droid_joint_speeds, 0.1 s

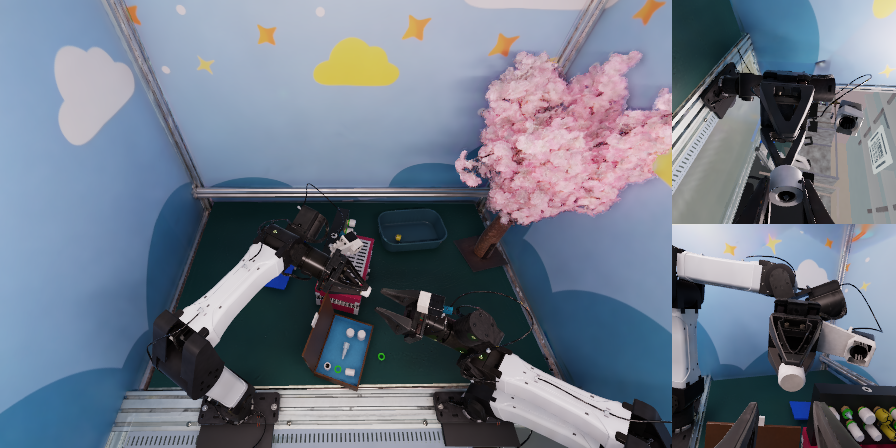R joints 48 41 17 39 -21 -2, 153 -46 311, 36 90 23, 92 -39 10, 40. L joints -32 88 84 -61 75 -26, 176 2 325, -41 -88 -24, -10 -22 97, 23. Camera -131 65 903, 65 -1 -76, -1 -100 1

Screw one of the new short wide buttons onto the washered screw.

[-0.01, 0.13, 0.06, 0.07, 0.00, 0.02, 0.57, 0.00, 0.00, 0.01, 0.00, 0.00, 0.00, 1.00]
